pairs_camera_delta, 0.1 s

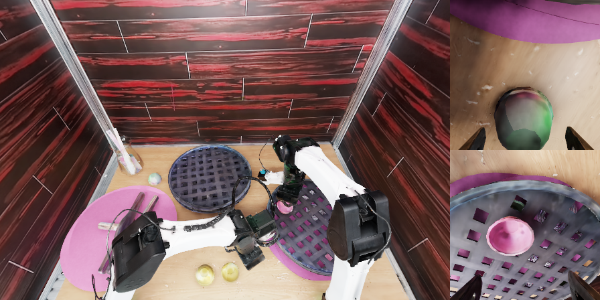R 235 161 764, 17 67 72, 44 -71 56, 82. L 79 348 727, 20 62 76, 49 61 -62, 75. Camera 796, -3 -70 -71

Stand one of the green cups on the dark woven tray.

R: position x=+32 y=-32 z=-2 rotation rx=+16.3 ry=+8.5 rz=+18.9 grip=+1 | L: position x=+4 y=+9 z=+15 rotation rx=+0.5 ry=+0.2 rz=-0.3 grip=+1
